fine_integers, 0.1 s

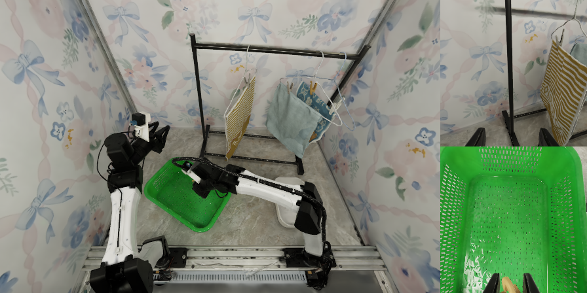R 245 166 184, 33 51 -80, 87 -50 4, 19. L 361 286 413, 90 -43 -1, -43 -90 1, 43. Camera -119 76 893, 63 -1 -78, 0 -100 1
24515,16601,18381,-23582,-13887,-8222,1933,36119,28583,41343,19803,-4356,19606,4317

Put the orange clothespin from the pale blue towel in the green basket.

24430,18003,16690,-23193,-14096,-7826,0,36117,28586,41333,19810,-4353,19597,4400
